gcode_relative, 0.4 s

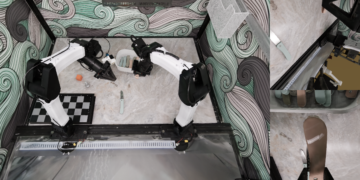R 306 -76 132, 13 25 -96, -16 -95 -26, 23. L 243 54 184, -37 -74 -56, -8 -58 81, 7. Camera -174 -45 847, 47 -2 -88, -1 -100 1

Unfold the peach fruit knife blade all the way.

T1 G91 G1 X-87.4 Y38.1 Z4.0 A13.4 B11.4 C-8.2 S0.0
T2 G91 G1 X5.3 Y-28.5 Z-21.5 A0.0 B3.7 C-4.7 S6.6
